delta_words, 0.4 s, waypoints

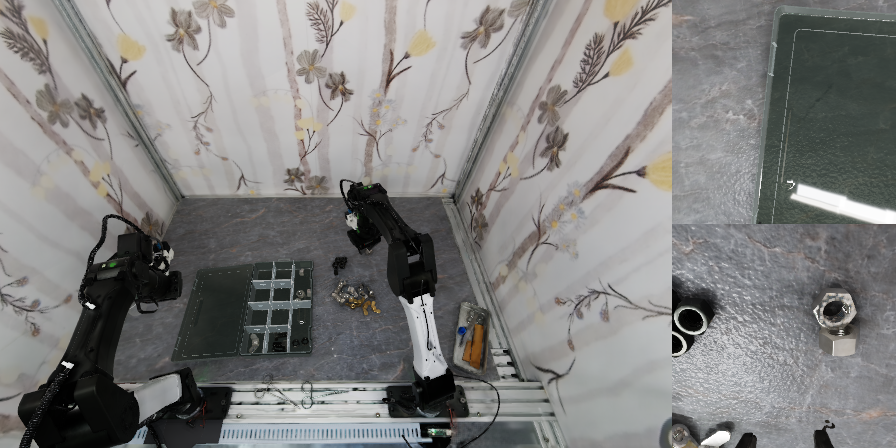R 92 804 558, 3 100 -3, 89 -2 46, 25. L -441 725 366, -5 95 32, 99 0 17, 20. Camera 887, 0 77 64, 100 0 0

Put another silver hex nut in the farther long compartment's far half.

R right 24 down 14 away 36 tipaway 1 ccw 3 tipleft 2 open 1 L right 0 close 1
